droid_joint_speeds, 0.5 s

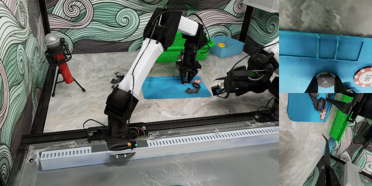R joints 88 68 22 -42 69 -20, 163 -170 95, 94 -1 -35, 34 30 89, 8. L joints -49 138 116 -67 -2 -49, 311 -47 15, 4 1 -100, -1 -100 -1, 27. Camera -662 364 557, 84 -17 -51, -18 -98 2

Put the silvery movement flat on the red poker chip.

[0.00, 0.00, 0.00, 0.00, 0.00, 0.00, 1.00, 0.00, -0.02, 0.08, -0.10, 0.00, 0.00, 0.76]
